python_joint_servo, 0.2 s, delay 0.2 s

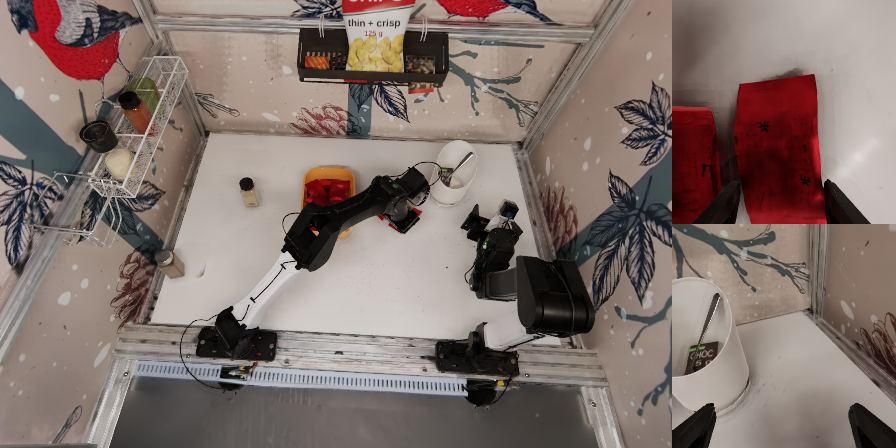R joints -1 87 12 65 15 7, 362 -359 133, 94 -28 -17, -30 -95 -8, 85. L joints -47 150 132 -52 1 -3, 395 -127 23, 25 -27 -93, -71 -71 1, 54. Camera -188 40 974, 51 3 -86, 6 -100 0
right.servo_j([-0.022, 1.510, 0.215, 1.129, 0.263, 0.115])
right.gripper.move(0.085)
left.servo_j([-0.823, 2.609, 2.310, -0.900, 0.010, -0.046])
left.gripper.move(0.054)

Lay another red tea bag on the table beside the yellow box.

left.servo_j([-0.752, 2.364, 2.213, -1.011, 0.019, -0.115])
